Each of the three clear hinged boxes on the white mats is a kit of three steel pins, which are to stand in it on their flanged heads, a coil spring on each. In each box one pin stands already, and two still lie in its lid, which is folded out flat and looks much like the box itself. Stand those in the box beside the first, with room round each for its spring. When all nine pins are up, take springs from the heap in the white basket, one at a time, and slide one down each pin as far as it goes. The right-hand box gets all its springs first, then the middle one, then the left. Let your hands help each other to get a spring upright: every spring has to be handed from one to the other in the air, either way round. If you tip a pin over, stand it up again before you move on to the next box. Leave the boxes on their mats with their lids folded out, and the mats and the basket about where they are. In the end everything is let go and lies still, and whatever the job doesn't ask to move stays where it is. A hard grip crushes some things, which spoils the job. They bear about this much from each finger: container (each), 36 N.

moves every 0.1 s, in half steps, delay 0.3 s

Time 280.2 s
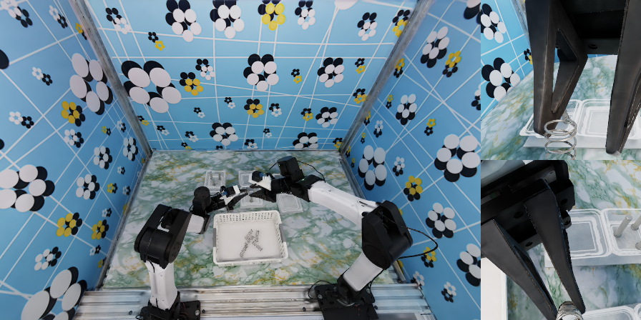C548 R513673361418555517512487598034 L509676364592502540537529412015

R490492507
R492494508
R492492508
R492492506
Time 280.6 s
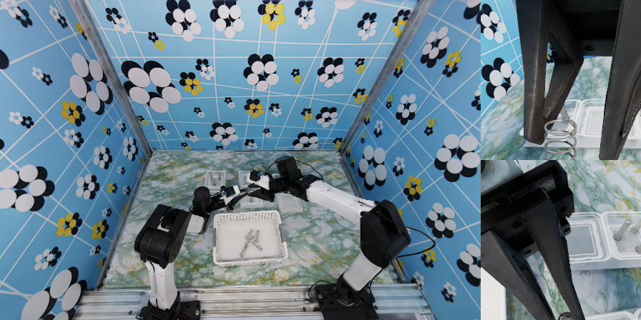C548 R512673362418555517512487598034 L509676364592502540537529412015

R493492505
R493494505
R497496503
R499496503
hold
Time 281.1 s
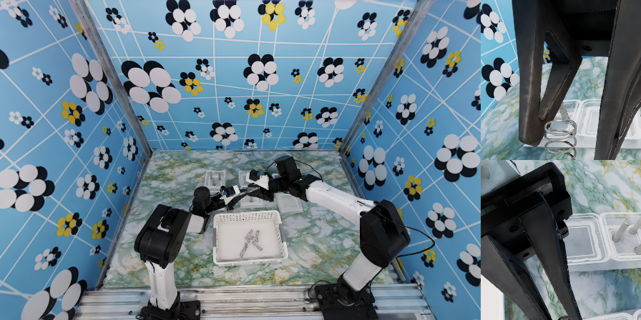C548 R511673362418555518513486598034 L509676364592502540537529412015

hold
hold
R500500500500500500465
R500500500500500500465
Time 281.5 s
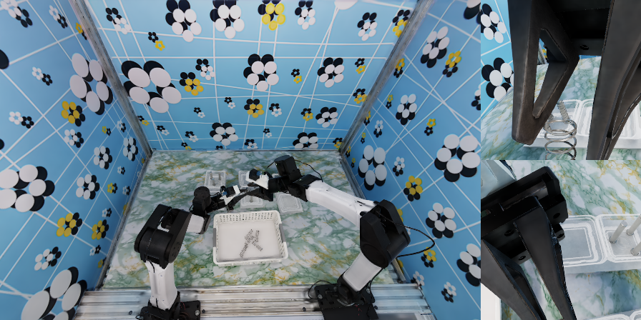C548 R511672363418554519514486598034 L509676364592502540537529412015

R500498500500500500485
R501500502500500500485
R501500502500500500485
hold
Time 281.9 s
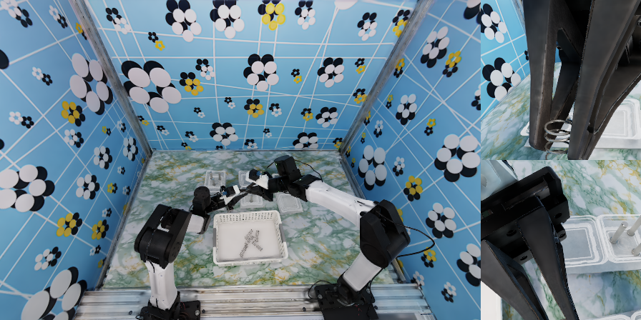C548 R511672362418554519514486598016 L509676364592502540538529412015

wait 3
L500500500500500500514
L499500498500500500508
L499500498500500500519
L497500499500500500511
R501506497 L489500496500500500507
R501506497 L481500491
R501506497 L462502484
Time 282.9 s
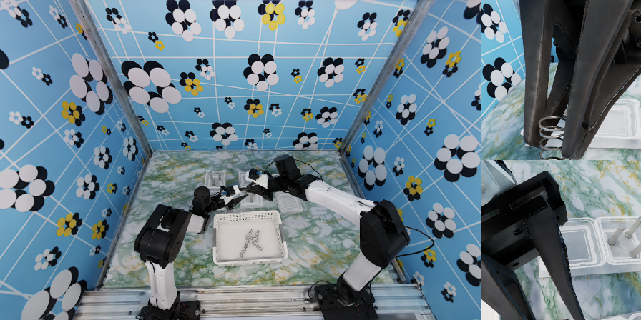C548 R511671363418554519514486598015 L509676364592502540538529412031

R503506497 L449506474496498502500
R500508500502502495490 L441508464491492504500
R499512503504502489490 L441508458486488508500
R497520508510506478490 L441512454477480512500
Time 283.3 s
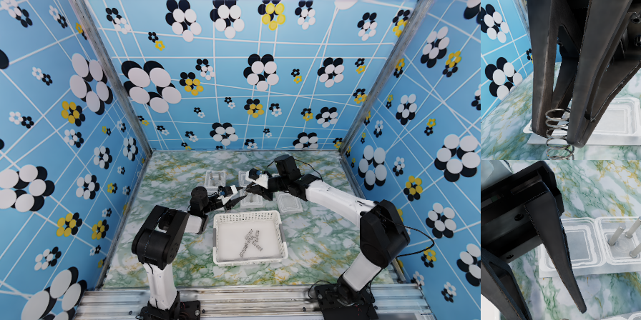C548 R511671363418554519514486598015 L506675363591503541538529412035

R491528510516510467490 L438524453469474514500
R488530514521512458490 L434538454460468517500
R492534517525514452490 L431550456453464518500
R499538522525518448490 L427556457451462519494
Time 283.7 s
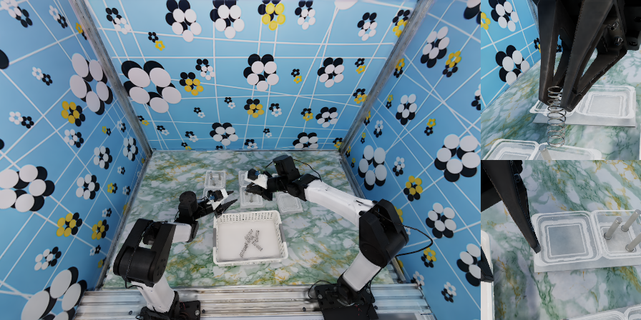C548 R510673364421558522515483597015 L496673356588507547544526414035

R504542524526518445490 L426562454448462520494
R507542525526520445490 L425568452445462519500
R508540525526520445490 L425570447443462520500
R511536526525518448490 L428574444443462520500
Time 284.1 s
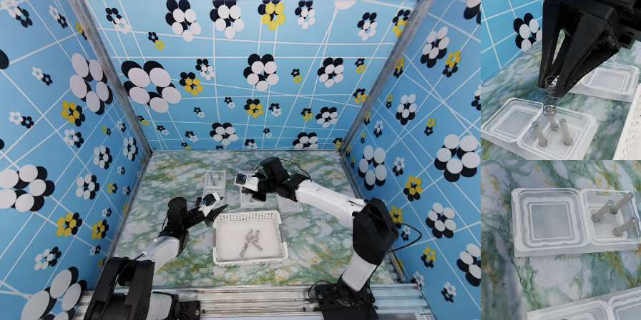C548 R506677366436569534515468594015 L486671349579519559556518419031

R513528525523516453490 L433574446446466517500
R516522521520514461490 L445570454452472514500
R521516517515512469490 L453562462458476514500
R520512515512508477490 L462550467465480511500
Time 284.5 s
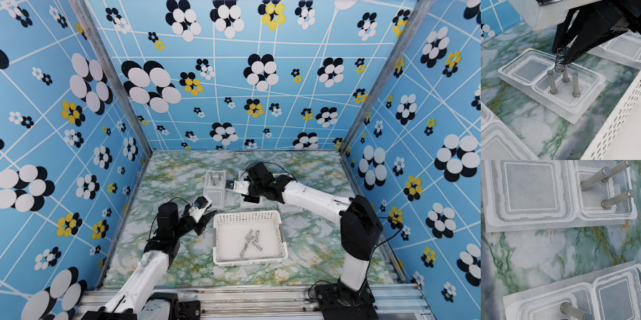C548 R505683369456577546513454588015 L476673342565536567569509428029

R517510514508506483490 L465534474474482509500
R512508512507504486490 L470522480480486509500
R509506511506502489490 L475516487483488507500
R508502508504500489490 L479512492487490506500
